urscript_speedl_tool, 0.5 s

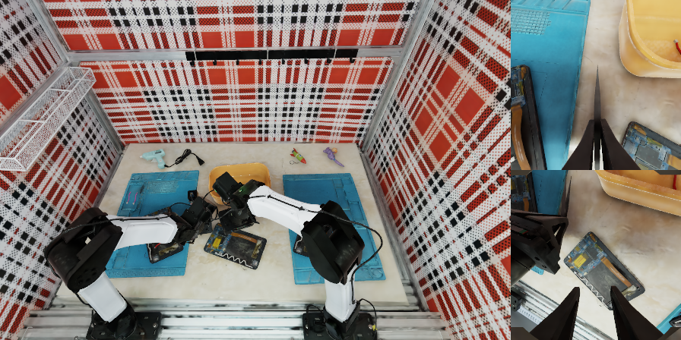R -90 770 408, -27 95 13, 88 19 43, 42. L -215 838 466, -6 80 60, 99 -2 13, 7. Camera 873, -1 76 65, 100 2 0

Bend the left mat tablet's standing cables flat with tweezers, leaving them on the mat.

speedl(in_tool([-0.004, -0.003, 0.003, 0.00, 0.00, 0.02]), a=5) # right
rq_move(127) # right
speedl(in_tool([0.016, -0.224, -0.071, 0.19, -0.51, -0.26]), a=5) # left
rq_move(255) # left
